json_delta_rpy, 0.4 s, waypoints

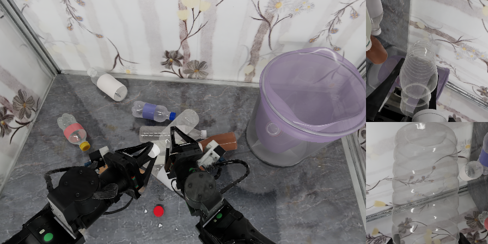R 403 45 214, 89 46 -7, -20 24 -95, 48. L 341 89 253, 81 -51 -29, 43 19 88, 30. Camera 149 -9 751, 49 5 -87, 9 -100 -1

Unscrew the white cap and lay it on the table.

{"right": {"position": {"x": 2.7, "y": -3.6, "z": 0.2}, "rotation": {"roll": 0.5, "pitch": -0.3, "yaw": -1.3}, "grip": 0.06}, "left": {"position": {"x": -6.0, "y": 2.2, "z": -8.8}, "rotation": {"roll": -0.3, "pitch": 1.6, "yaw": -0.8}, "grip": 0.00}}
